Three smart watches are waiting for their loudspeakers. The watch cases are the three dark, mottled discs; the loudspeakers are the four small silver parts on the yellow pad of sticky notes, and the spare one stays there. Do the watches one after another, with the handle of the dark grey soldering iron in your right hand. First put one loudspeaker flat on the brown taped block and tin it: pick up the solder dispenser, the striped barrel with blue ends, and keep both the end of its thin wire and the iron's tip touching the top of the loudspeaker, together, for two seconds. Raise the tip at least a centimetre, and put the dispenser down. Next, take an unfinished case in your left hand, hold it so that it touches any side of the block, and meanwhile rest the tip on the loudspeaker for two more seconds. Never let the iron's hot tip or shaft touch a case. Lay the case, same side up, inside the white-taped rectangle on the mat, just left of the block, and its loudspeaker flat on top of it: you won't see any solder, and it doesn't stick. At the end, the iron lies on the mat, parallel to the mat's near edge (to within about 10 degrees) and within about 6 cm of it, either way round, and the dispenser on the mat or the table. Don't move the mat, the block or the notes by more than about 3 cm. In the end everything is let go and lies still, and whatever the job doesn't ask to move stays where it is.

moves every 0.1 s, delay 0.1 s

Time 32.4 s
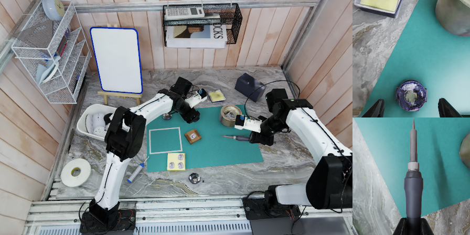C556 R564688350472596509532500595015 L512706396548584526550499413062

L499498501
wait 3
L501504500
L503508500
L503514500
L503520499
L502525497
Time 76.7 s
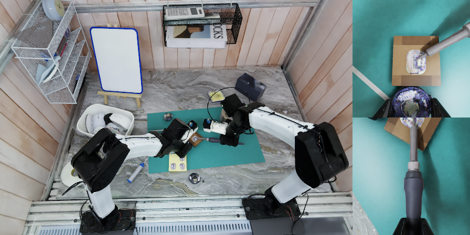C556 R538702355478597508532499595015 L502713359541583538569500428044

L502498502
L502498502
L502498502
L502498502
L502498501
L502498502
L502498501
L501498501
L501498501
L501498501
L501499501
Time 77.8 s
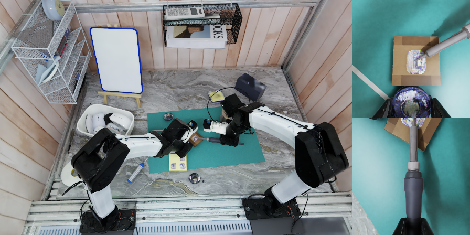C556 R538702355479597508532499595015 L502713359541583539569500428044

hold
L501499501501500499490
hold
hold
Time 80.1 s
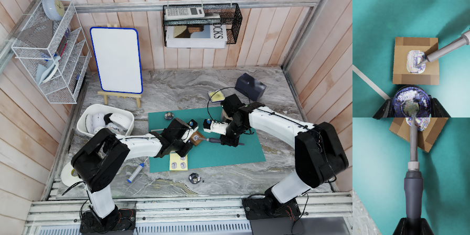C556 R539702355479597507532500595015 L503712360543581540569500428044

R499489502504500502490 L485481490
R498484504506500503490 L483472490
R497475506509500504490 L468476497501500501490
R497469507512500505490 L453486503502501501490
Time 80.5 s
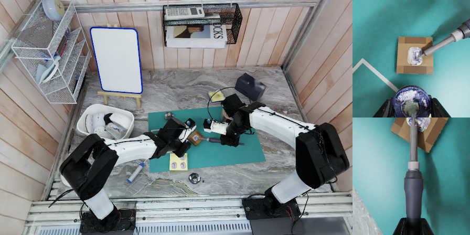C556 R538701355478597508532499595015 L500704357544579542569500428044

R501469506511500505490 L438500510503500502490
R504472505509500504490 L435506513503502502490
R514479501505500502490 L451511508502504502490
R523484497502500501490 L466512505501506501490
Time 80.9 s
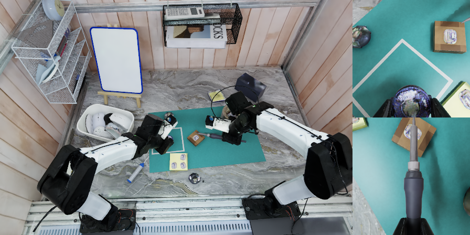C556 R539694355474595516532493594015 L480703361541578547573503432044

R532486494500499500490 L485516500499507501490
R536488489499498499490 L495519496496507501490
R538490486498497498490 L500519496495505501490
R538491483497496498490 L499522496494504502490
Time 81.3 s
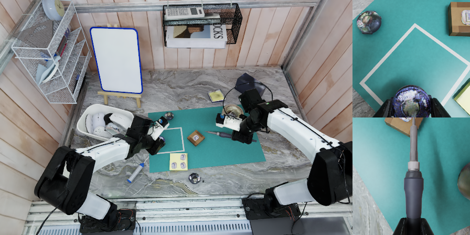C556 R550691354475596515536495593015 L473707361541580545571503429044

R536492483497496498490 L498519496495502501490
R534492483496495498490 L498517497495502501490
R528493484497495499490 L498513498496501501490
R523492487498495499490 L499512499496501500490
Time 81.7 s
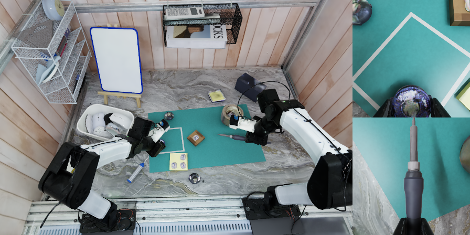C556 R562690351478597510536499593015 L473711359540582541570502428044

R515491491500495499490 L499509500497501500490
R510491494501495500490 L499508500
R505491498502496500490 L499507500
R502491500503497500490 L499506500
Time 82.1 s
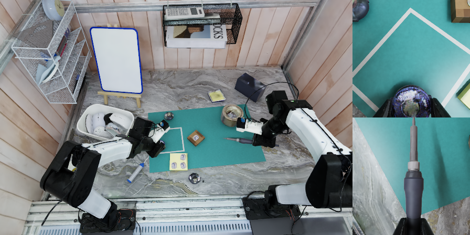C556 R567690347479598506534502594015 L473712359540583540569501428044

R500491502503498500490 L499506500
R500491503504499500490 L499506500
R500491503504499500490 L500506500
R500491503504499500490 L500503501
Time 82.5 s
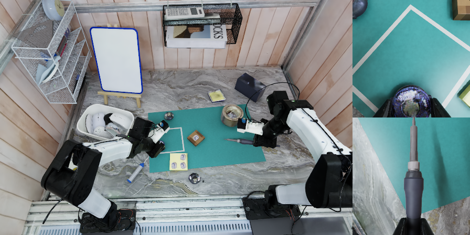C556 R568690347479598505533502594015 L473713359540583539569500428044

R500492503503499500490
R500494503 L501498502
R500497501 L501498501
L501498501
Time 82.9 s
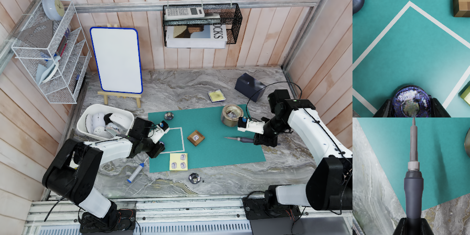C556 R568688348479597508532499595015 L472714359540583538569500428044

L501499501
L501499501
L501498501
L501498501
L501499501
L501498501500500500514
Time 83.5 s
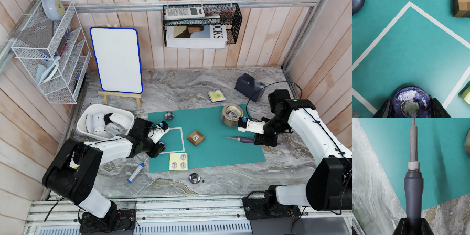C556 R568688348479597508532500595015 L473714359540583538569500428044

L502498500500501500510
L501498500500501500507
hold
L500494497
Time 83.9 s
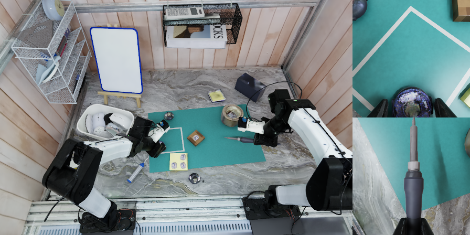C556 R568688348479597508532500595015 L473713360541583539569500427053

L500487496
L503471497499500501500
L504458497498500502500
L519462499496499504500
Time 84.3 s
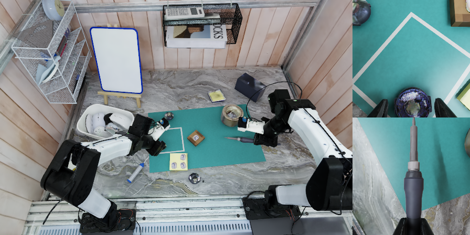C556 R568688348479597508532500595015 L474708361541583539569500427053

L532475498492498507500
L550496497486497512490
L558512499482494516490
L557517501482493518489
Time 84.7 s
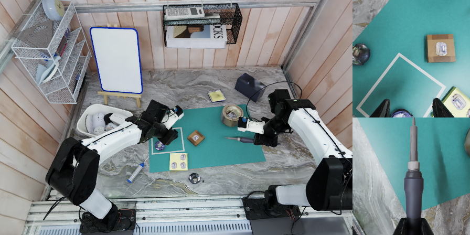C556 R568688348479597508532500595015 L491695365541584536566500425047

L550515501483492518494
L532516499486491517495
L519520497488492516500
L500526491490493514500
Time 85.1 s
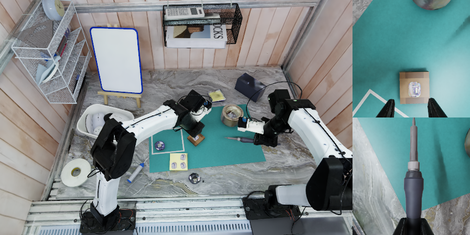C556 R568688348479597508532500595015 L514697369532591526567497426038

L490527490492494512500
L485521490495495509500
L487513493497497507500
L488511494498498506500
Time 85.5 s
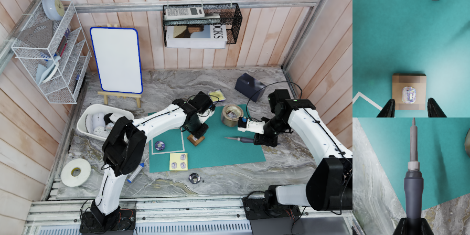C556 R568688348479597508532500595015 L515702369526594521569497428037

L489511494498498506500
L489511494498498506500
L489511494498498506500
L490510494498498506500
L492508494498499505500
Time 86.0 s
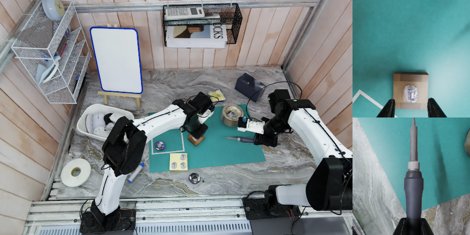C556 R568688348478597508532500595015 L514703368524595521570498429037

L496505496498499503500
L498504497
L499503499
hold
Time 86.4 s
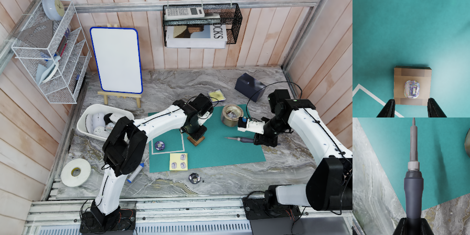C556 R568688348478597508532500595015 L512704367520596520571500430037

hold
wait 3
L502504501501502499500
L502510501500504499500
L502514501500504499500
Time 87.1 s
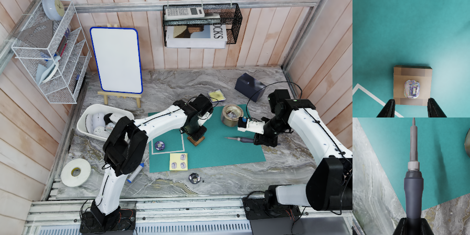C556 R568688348478597508532500595015 L512705367520596519571500430037

L503516501501504499500
L503513503501504499500
L504510504502503498500
L505506504502503497500
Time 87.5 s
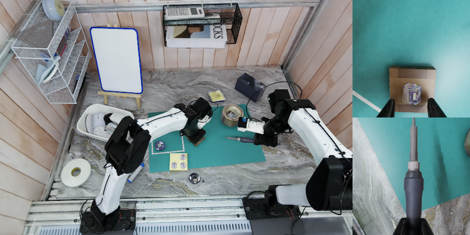C556 R568688348478597508532500595015 L512710366519597518570500428037

L504504503502502497500
L504502503501502498500
L503500504
L504500503
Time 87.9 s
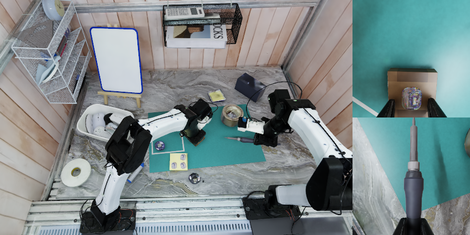C556 R568688348478597508532500595015 L512711366519596518569500428037

L504500503
L504500503
L503500504
L503500504
L503501502
L503500501
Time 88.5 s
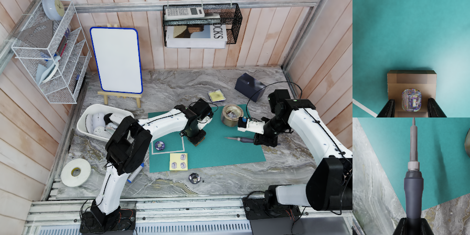C556 R568688348478597508532500595015 L512711367520596519568501427037

hold
hold
hold
L501501500500500499473
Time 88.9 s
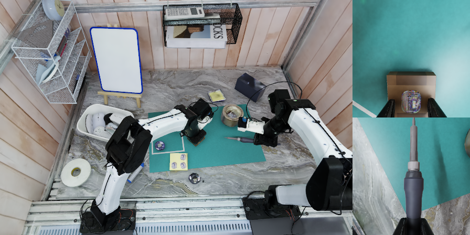C556 R568688348478597508532500595015 L513711367520596519568500426037

L501501500500500499473
L499501499500500500486
L498501498499500500492
L498501498499500500492
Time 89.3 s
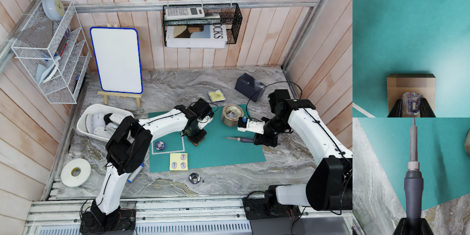C556 R568688348478597508532500595015 L513711367522596520568500426019

L498501498499500500492
L498501497
L498501497
L498501497
L498501497
L498501498
L498501498
L498501498
L498501497
L498501497
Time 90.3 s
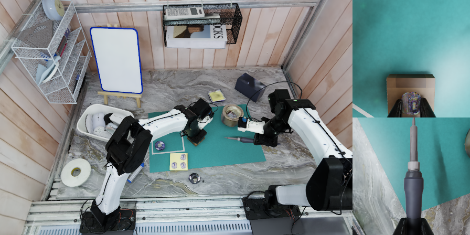C556 R568688348478597508532500595015 L513711367522595520568500426019

L498501497
L498501498
L499501498
L498501498
L499494497
L500487497
L496473497
L492459498501500501490
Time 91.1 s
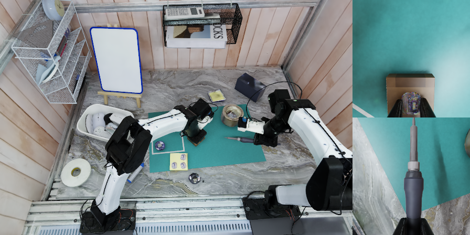C556 R568688348478597508532500595015 L513711367522596519567499426019

L477458500505500499490
L464456503509499496490
L444461505513499493490
L434468509516499492490
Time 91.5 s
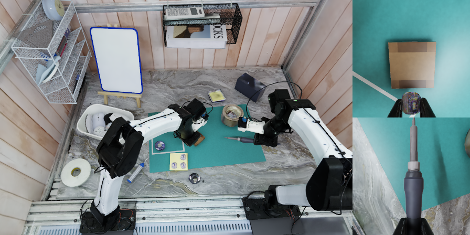C556 R568688348478597508532500595015 L503707360518597513567498426019

L437474513517500491490
L446476516519502491490
L465483518516503492490
L477491516513504495490
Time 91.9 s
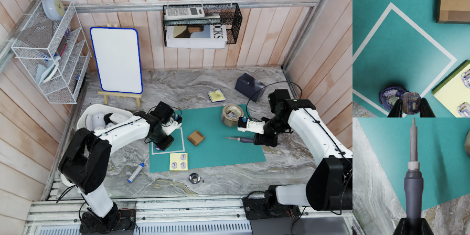C556 R568688348478597508532500595015 L478706356521596518570498428019

L492497516509504497490
L499502514506503499490
L504500515505502499490
L504502516505501500490
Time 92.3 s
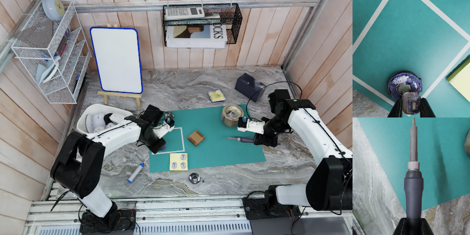C556 R568688348478597508532500595015 L472709355522596517568498426019

L503502515504500500490
L503499515505499500490
L503497516506499499490
L503498516505499499490
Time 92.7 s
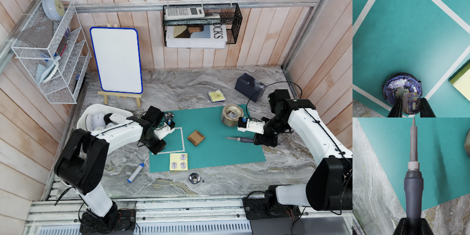C556 R568688348478597508532500595015 L472712355521597515567497426019

L503498515505499499490
L503497515505499499490
L503497515506499500490
L503497515506499500490
L503497515506499500490
L502497515505499500490
L502497513505499500490
L501497512504499500490
L500497509504499500490
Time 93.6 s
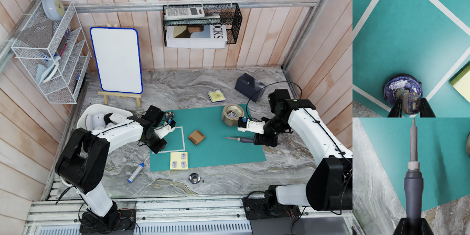C556 R568688348478597508532500595015 L473712356522596516567497426019

L500497508503499501490
L499497507
L499498505
L499498503
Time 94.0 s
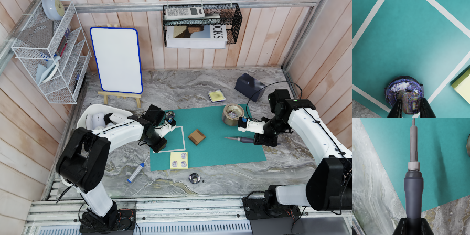C556 R568688348478597508532500595015 L473712358522596518567498426019

L499498502
L499498501
L499498500
L500498500
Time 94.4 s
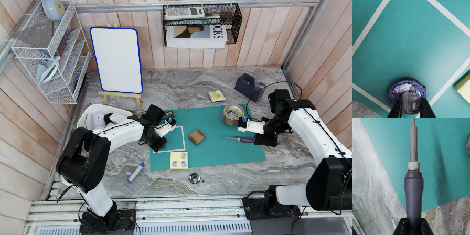C556 R568688348478597508532500595015 L473712358521596519567500426019

L500498499
L500498499
L501498499
L501498499
L501498499
L500499498
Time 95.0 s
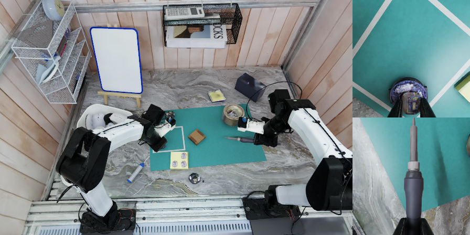C556 R568688348478597508532499595015 L473712359521596519568500426019

hold
hold
hold
hold
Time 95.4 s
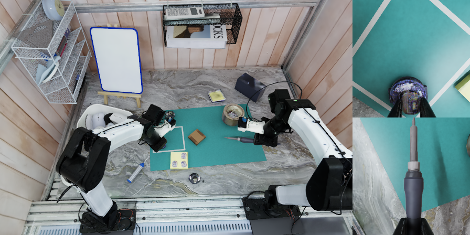C556 R568688348478597508532499595015 L473712359521596519568500426019

L500492500
L500486500
L502479505503500498490
L503474511506500496490
L503484511506500496490
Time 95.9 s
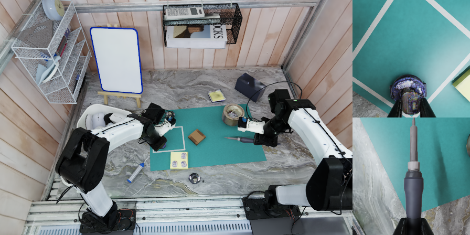C556 R568688348478597508532499595015 L473709359521596519568500426019

L503496510504501497490
L503506505501501498490
L503511503500502499490
L503514501498502500490
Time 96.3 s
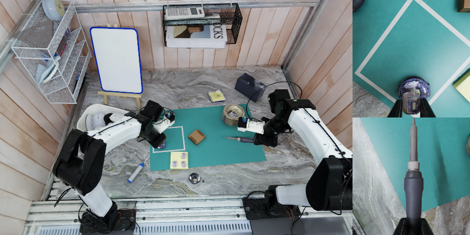C556 R568688348478597508532499595015 L473707361522595522568501427019

L502515499497502500490
L502513499
L502510500
L503507500
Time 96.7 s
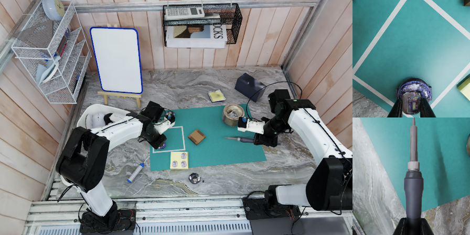C556 R568688348478597508532499595015 L472710361521596520568501427019

L503507499
L503507499
L502507499
L502507498
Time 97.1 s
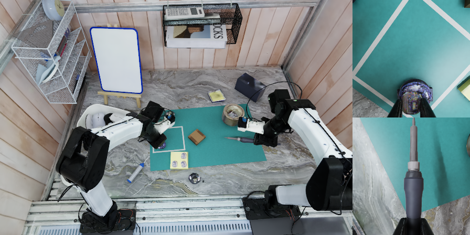C556 R568688348478597508532499595015 L473710361521596521568501427019

L502507498
L502505498
L501503498
hold
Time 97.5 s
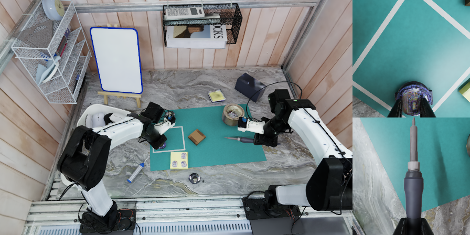C556 R568688348478597508532499595015 L473711361522595520567500426019

hold
hold
hold
hold
L500499500500500501516
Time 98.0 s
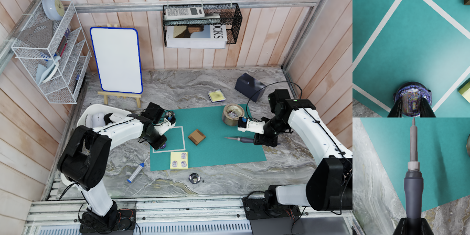C556 R568688348478597508532499595015 L473712361523595520567499426019

L501499500500500501516
L501498500500500501512
L501498500
L501491500
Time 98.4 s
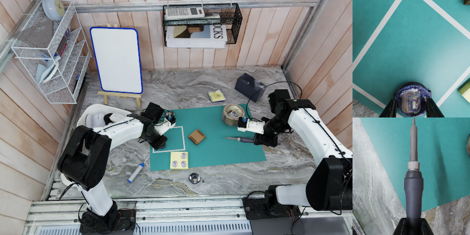C556 R568688348478597508532499595015 L473712361522595519567499426033

L500484500
L509476502498500503500
L519468506497501505500
L536473510493502510500
L547488507488503515500
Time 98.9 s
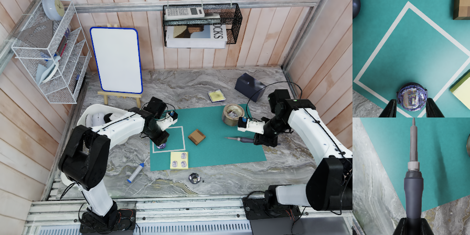C556 R568688348478597508532499595015 L477704364522596519566500425033

L540509499485502518500
L527519493485500518500
L506522489489498515500
L498520492493498512500
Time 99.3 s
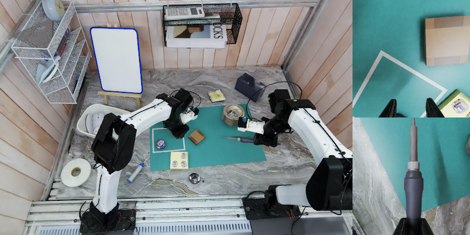C556 R568688348478597508532499595015 L495706367513599507561498421033

L494516494496498508500
L496514497498498506500
L498511498500499504500
L499510499501499503500
